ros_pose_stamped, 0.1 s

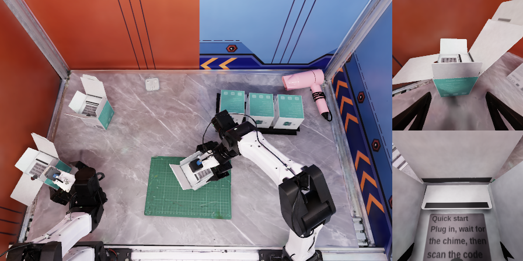R 283 -26 87, -22 57 -79, 87 49 11, 81. L 253 446 90, 48 82 -31, 87 -49 6, 93. Camera 6 -14 950, 44 1 -90, 1 -100 -1
right_pose: {position: {x: 0.2826, y: -0.0262, z: 0.0873}, orientation: {x: -0.462, y: -0.827, z: -0.206, w: 0.246}}
right_gripper: {position: 0.0809}
left_pose: {position: {x: 0.2530, y: 0.4461, z: 0.0903}, orientation: {x: -0.688, y: -0.423, z: -0.520, w: 0.278}}
left_gripper: {position: 0.0931}

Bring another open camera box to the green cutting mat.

right_pose: {position: {x: 0.2628, y: -0.0149, z: 0.1011}, orientation: {x: -0.445, y: -0.810, z: -0.226, w: 0.308}}
right_gripper: {position: 0.0754}
left_pose: {position: {x: 0.2532, y: 0.4460, z: 0.0906}, orientation: {x: -0.688, y: -0.423, z: -0.520, w: 0.277}}
left_gripper: {position: 0.0936}
